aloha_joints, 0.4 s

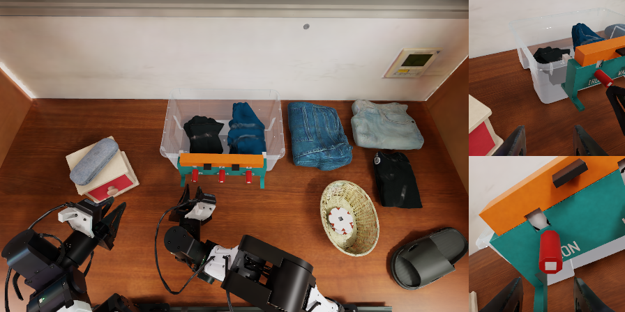R joints 65 122 53 58 62 41, 324 101 120, 99 5 -10, -1 -86 -51, 32. L joints 40 37 25 -17 61 27, 249 265 219, 88 -39 -26, -41 -91 1, 32. Camera 60 -15 820, 47 -1 -88, 0 -100 1
[0.693, 0.653, 0.433, -0.302, 1.059, 0.473, 0.33, 1.137, 2.131, 0.924, 1.011, 1.082, 0.709, 0.33]

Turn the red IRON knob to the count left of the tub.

[0.693, 0.653, 0.433, -0.302, 1.059, 0.473, 0.33, 1.127, 2.127, 0.926, 0.999, 1.066, 0.706, 0.33]
